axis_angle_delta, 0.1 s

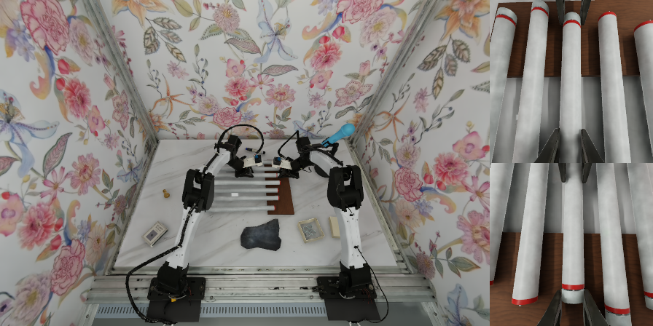R 494 -119 28, 6 61 -79, 100 -2 6, 20. L 498 26 30, 1 -63 -78, -100 1 -2, 21. Camera -133 63 887, 63 0 -77, -1 -100 0

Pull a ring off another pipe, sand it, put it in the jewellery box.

right position: 0.0 -0.3 0.2; rotation: -0.01 0.74 0.68 0.7; gripper: 0.0
left position: -0.3 0.2 -0.6; rotation: 0.06 0.99 0.14 0.6; gripper: 0.0
